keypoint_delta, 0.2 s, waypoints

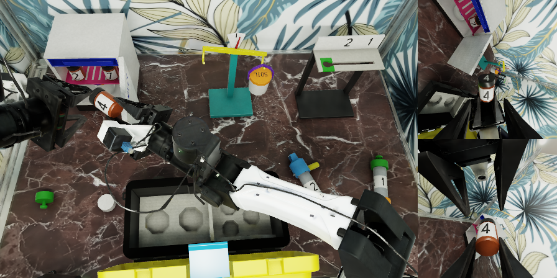R -172 514 322, -83 -6 55, 45 -65 61, 36. L -223 478 311, 42 63 65, 38 -77 51, 53. Camera 843, 0 89 45, 100 0 0

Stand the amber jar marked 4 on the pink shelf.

R500502500505493507495507493 L514518531507513489499512477
